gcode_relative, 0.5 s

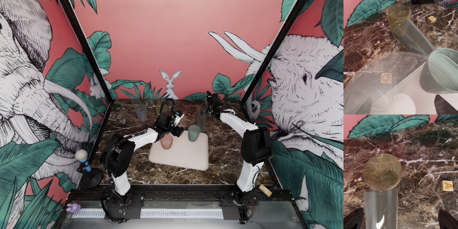R 499 -211 155, 66 -14 -74, -22 -97 -1, 90. L 394 5 133, 55 -61 -57, -73 -68 2, 78. Camera -127 64 882, 63 -1 -77, 0 -100 1

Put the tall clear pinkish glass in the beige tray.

T1 G91 G1 X12.5 Y25.0 Z-11.9 A-0.4 B0.2 C-2.4 S90.6
T2 G91 G1 X-6.7 Y3.9 Z-17.7 A-0.2 B-0.1 C-0.1 S72.3
